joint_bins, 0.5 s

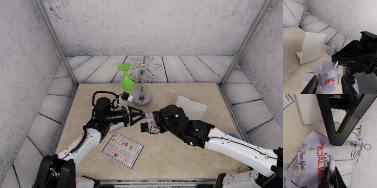R joints 56 78 69 -23 20 -68, 283 3 283, 74 45 -50, 50 13 86, 8. L joints -16 76 44 19 63 -20, 287 68 278, 19 -98 -10, -83 -22 51, 38. Camera -131 73 903, 66 -1 -75, -1 -100 0

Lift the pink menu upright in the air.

129 128 128 128 129 129 0 123 130 128 131 122 126 106
